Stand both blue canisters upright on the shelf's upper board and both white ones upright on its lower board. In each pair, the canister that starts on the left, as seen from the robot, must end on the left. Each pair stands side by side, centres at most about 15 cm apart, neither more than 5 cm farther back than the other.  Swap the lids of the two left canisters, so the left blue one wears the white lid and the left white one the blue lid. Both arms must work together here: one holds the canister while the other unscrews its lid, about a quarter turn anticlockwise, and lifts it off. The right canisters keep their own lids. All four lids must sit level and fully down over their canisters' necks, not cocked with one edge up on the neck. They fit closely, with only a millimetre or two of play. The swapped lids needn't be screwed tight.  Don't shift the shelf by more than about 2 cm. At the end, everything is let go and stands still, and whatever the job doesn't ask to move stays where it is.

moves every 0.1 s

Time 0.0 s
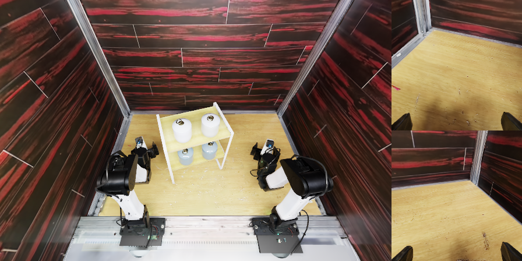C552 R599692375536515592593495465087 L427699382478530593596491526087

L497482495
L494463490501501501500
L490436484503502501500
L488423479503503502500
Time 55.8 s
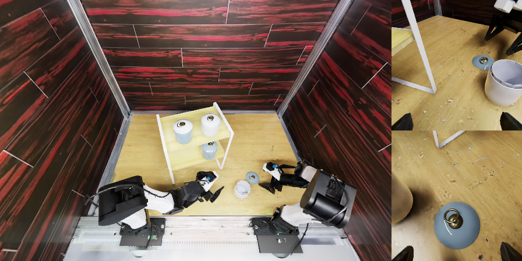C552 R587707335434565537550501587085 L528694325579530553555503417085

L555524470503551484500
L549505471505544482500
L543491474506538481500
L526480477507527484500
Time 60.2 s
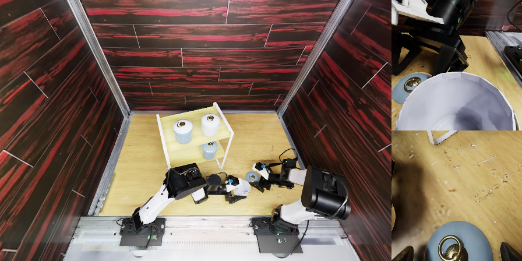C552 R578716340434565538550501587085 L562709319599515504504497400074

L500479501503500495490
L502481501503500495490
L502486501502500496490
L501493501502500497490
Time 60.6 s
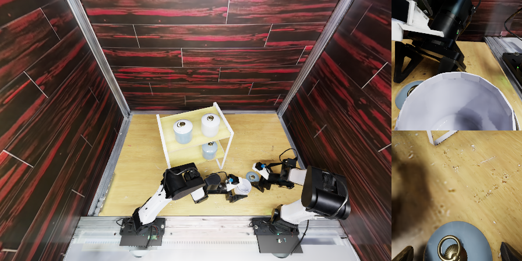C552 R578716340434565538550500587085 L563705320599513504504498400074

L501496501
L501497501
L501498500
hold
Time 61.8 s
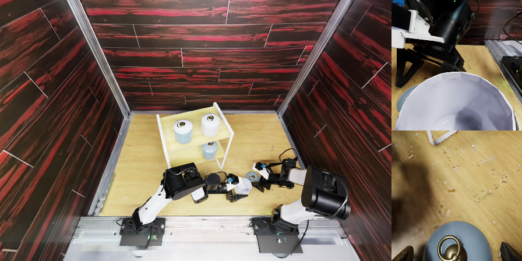C552 R578716340434565538550501587085 L563704320599510504504499400074

R500504500 L473484494500502501490
R500506499 L453469489500504501490
R500507499 L444453487501506498490
R499506499500500500472 L441448489501507497490
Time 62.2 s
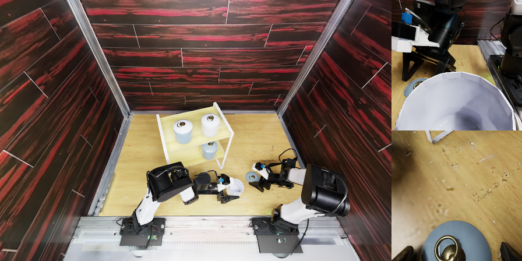C552 R578718340434565538550501587079 L548694316599511502502499400074

R499506498500500500472 L444456487500508499490
R499506497500500500485 L454473486499508502490
R499506497500500500487 L463487485497508505490
R499497497500500500487 L478503488496506506490
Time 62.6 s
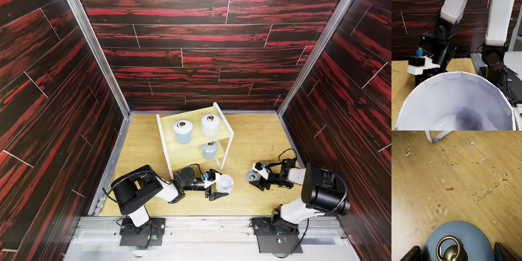C552 R578718340434565538550501587072 L535679314600505497497503400074

R499488497500500500487 L487513491495505507490
R498472496 L493516495495503507490
R498456497501499499490 L494515497496502506490
R488442486500492498490 L495512499497501505490
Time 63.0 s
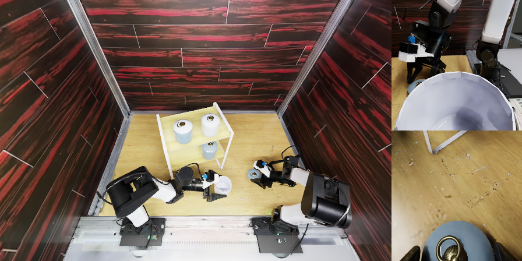C552 R579709341435565540549496587072 L534680312600508494494501400074

R477438471496485497490 L495510499497501504490
R468439456493480496490 L496508499497501503490
R465442447490478495490 L497504499
R466444442489477494490 L499501499
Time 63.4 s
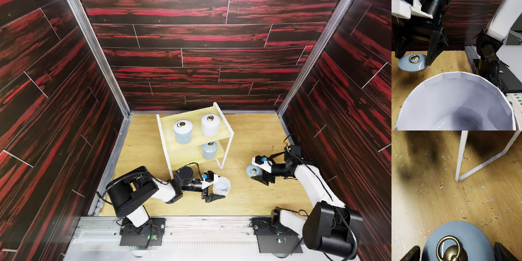C552 R570687335433569527530491595072 L532683312599511493494498400074

R467444442489476494490
R469444443490477493490
R470444444490477492490
R466451449491480492490
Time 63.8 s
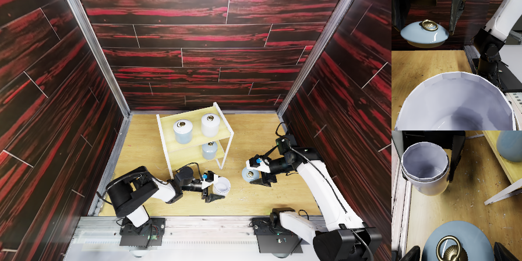C552 R557667321433574506500492600072 L532683312599511493493498400074

R463458456491484492490
R459480471491493494490
R456496487492501495490
R455508500494507497490
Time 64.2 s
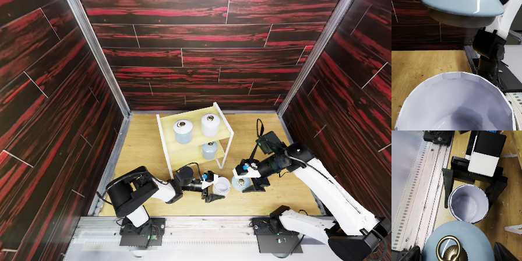C552 R542659309439578488481500598072 L532683312599511493493498400074

R453510511498509499490
R459511515500510501490
R465512515501509501490
R474512513502507502490
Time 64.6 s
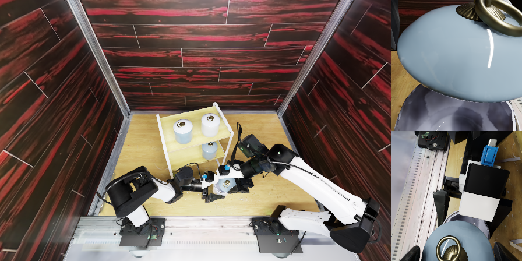C552 R530664311441580489485503599072 L532683312599511493493498400074

R479512511502506502490
R487509509502504502490
R492504508502503502490
R495500506503502503490
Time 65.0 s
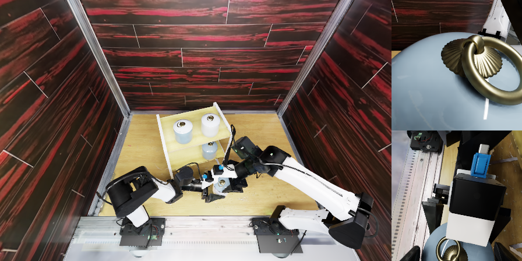C552 R526666312440580491488503599072 L532683312599511493493498400074

R497500504502502503490
R498500503502501502490
R498500503
R498498502
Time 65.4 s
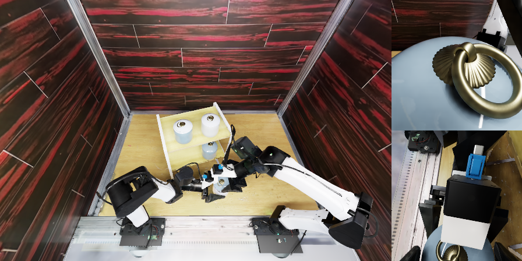C552 R526667313440579492489502599072 L532683312599511493493498400074

R499498501
hold
hold
hold
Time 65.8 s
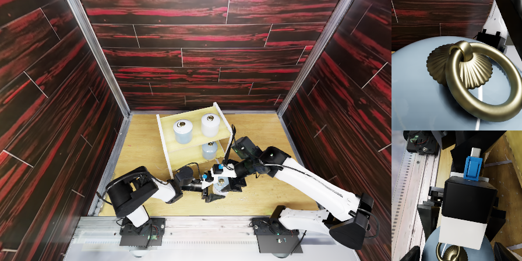C552 R526666313439579493489500599072 L532683312599510493493498400074

hold
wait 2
R500508497
R500515494500500501490
R500517495
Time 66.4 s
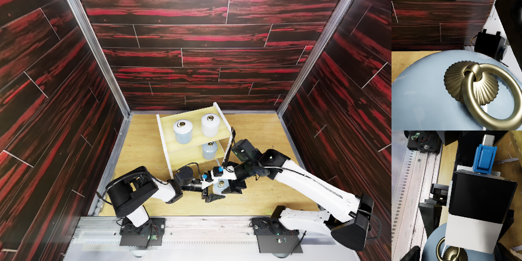C552 R526670311439579492489501599072 L532683312599510493493498400074

R499513499
R498508503
R501510503
R505508503
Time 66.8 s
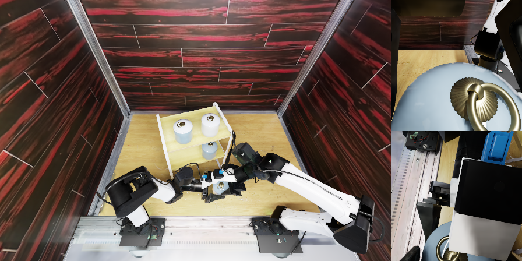C552 R526672311437577494489499599072 L532683312599511493493497400074

R510507502
R513506501498500500490 L500498500
R516506501498500502490 L500498500
R514507500497500504490
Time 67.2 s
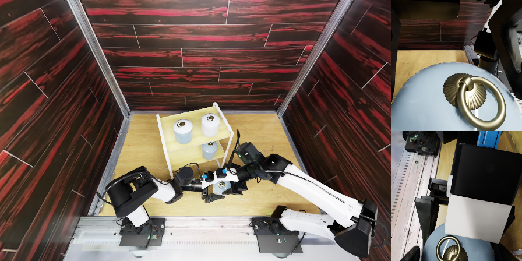C552 R527671312433574494489497599072 L532683312599510493493498400074

R512509498497500506490
R511510498496501507490
R510511498496501508490
R507510497496501504490
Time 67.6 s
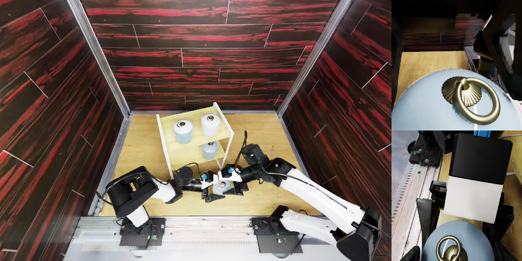C552 R528672312424564493489497599072 L532683312599510493493499400074

R505509497497501501490
R502505498497501498490
R499501497497500498490
R499500497497500497515
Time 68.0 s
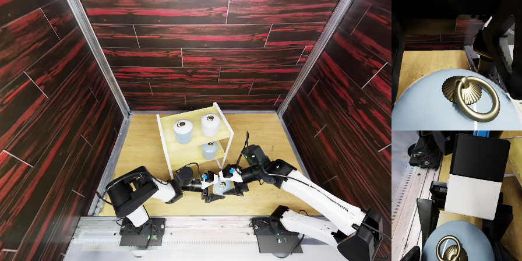C552 R528672312423563493489497599073 L532683312599511493493498400074

R500500499497501497515
R500499499497501498512
R500498501
R500497502
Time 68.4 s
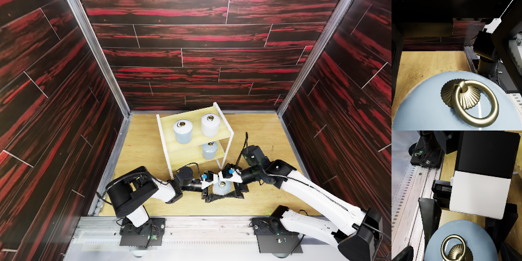C552 R528673311423564493490499599085 L532683312599510493493498400074

R500497502
R500497502
R500498502
hold
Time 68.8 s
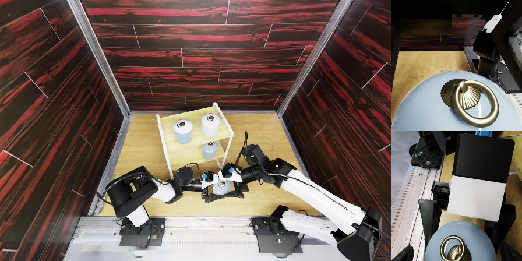C552 R528672312424564492490500599085 L532683312599510493493498400074

hold
hold
hold
hold
R512489501
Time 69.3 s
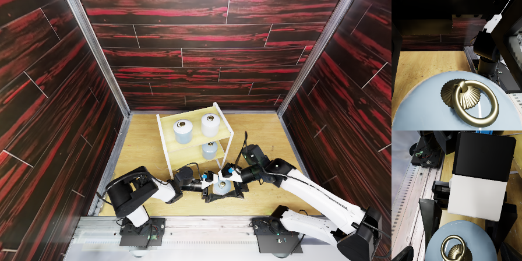C552 R528672312424565492490501599086 L532683312599510493493498400074

R524479502
R536461506501504503500 L492496503501490500490
R541450503501506506500 L483491506501481500490
R537441502501514511500 L472484510500469500490
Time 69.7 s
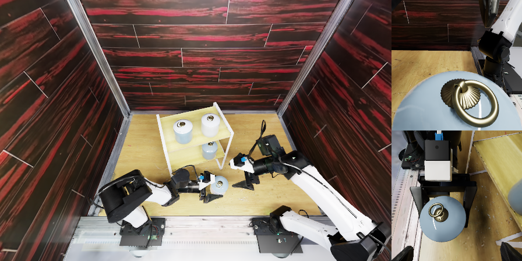C552 R539659319422562505503497600086 L528680312599509504504500400074

R530438502500519515500 L468481514499461501490
R523441503499522517500 L464484519497455502490
R519442507497524518500 L461491526495450504490
R513453508496520516500 L457500531493447506490
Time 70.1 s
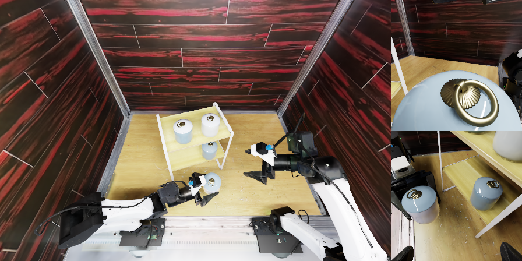C552 R548639322418549529530494595086 L519667312592501539539501408074

R509462507496516514500 L453506533492445508490
R503477504498509510500 L449506533493444509490
R501489503498505506500 L447498532495443508490
R499494501500501504500 L446487532497442505490
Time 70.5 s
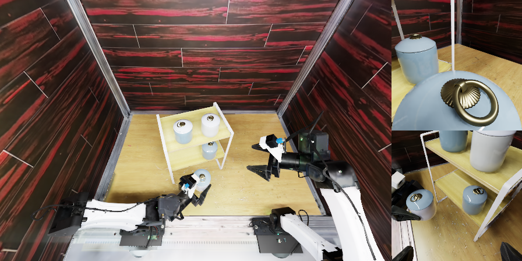C552 R550632323418544537541500591086 L507667318564508576576500436074

R499496500501500503500 L445481531499442502490
R498496500502499502500 L449490540499444502490
R498496500502499502500 L453502547500447504490
R499497500 L461512554500453504490
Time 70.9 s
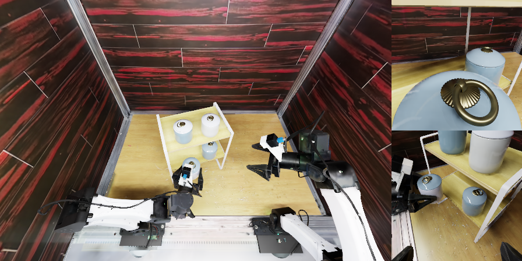C552 R550631324417542537541500591086 L495664331517510598599500483074

L468516555500458504490
L477513547501467501490
L485508540502474499490
R500502500 L490506527503484498490
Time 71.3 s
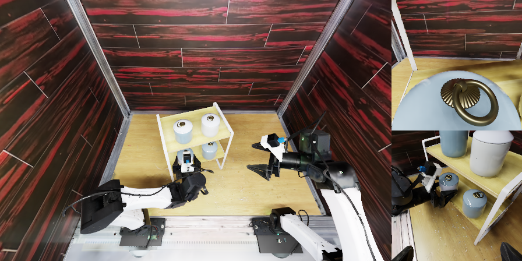C552 R550630323417541537540499591086 L487669347483511598599504516074

R500502500 L494505518502490498490
R500502500 L497502509502495499490
R500503501 L500502504501497501490
R500503501 L501503502500498503490
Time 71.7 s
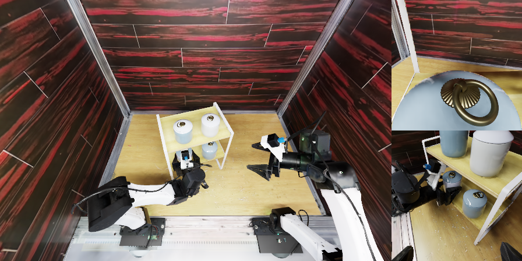C552 R550631323417541537540500591086 L486669351479509597598497521074

R500502500 L501505501499498505490
L500506500498498506514
L500505500498498506513
L499504500498498505511
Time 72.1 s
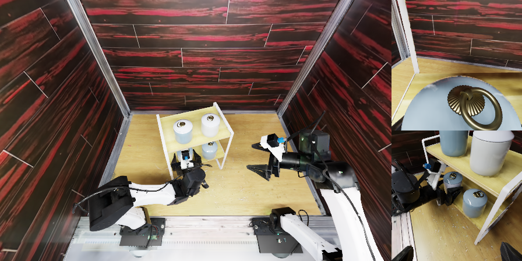C552 R550631323417541537540500591086 L486669351478508597597497522085

L500504500498499505500
L500506500498499505500
L500506500497499505500
L500506500497499505500
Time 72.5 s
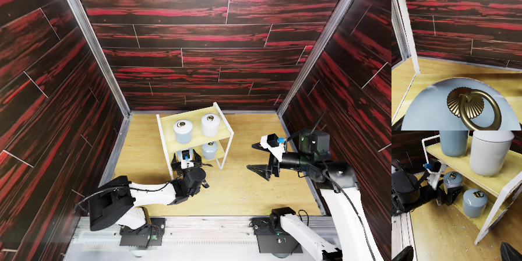C552 R550631323417541537540500591086 L486668351477508597597498523085

L500505499498500505500
L500505499498500503500
L499504499
L499503499
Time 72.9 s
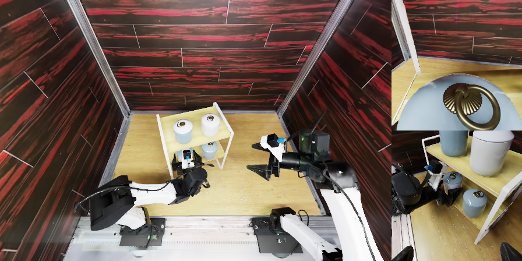C552 R550631323417541537540500591086 L486670351477509597597502523085

hold
hold
hold
hold
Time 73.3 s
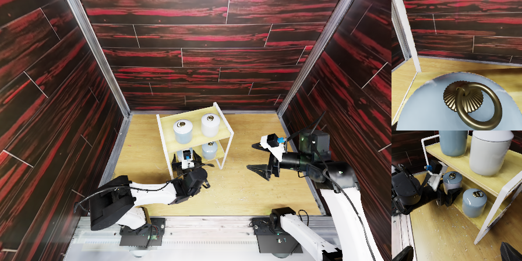C552 R550631324417541537541500591086 L486670351477509597597503523085

R489490506502506502500 L503498484501506500500
R478480511504511503500 L505497468501512500500
R464469522507521506500 L508496452501521500500
R461461537509534510500 L510493445500526499500
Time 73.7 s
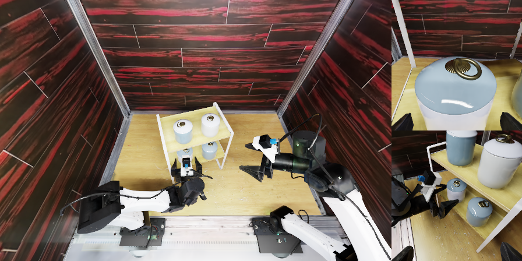C552 R540627322417539540542496591086 L489669340492509599600500508085

R465461550510544513500 L531492462500520501500
R473462561511552516500 L553493480499512503500
R480468563512556517500 L565499488499506505500
R484471557514556518500 L567502485500505504500
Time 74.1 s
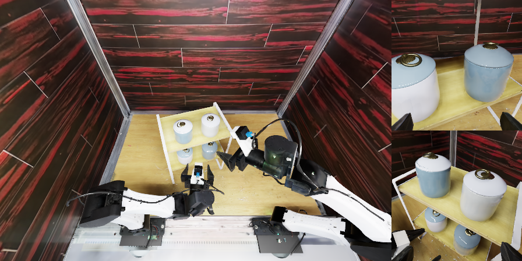C552 R525622333434530569571492570086 L506667332507509599600503493085

R489487540514549518500 L542506498500503500500
R493505527513543517500 L523511515
R502511514511533515500 L509510517
R504509507509525514500 L506504511
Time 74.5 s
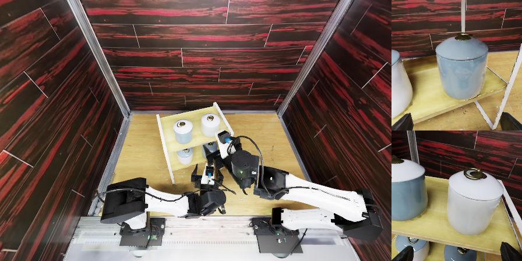C552 R519629339460518590590490542086 L514671334506510599600504493085

R507498505506517513500 L505498502500503497500
R507490503505511511500 L504498500500503498500
R505488503503507509500 L503499500500503499500
R502492501502505506500
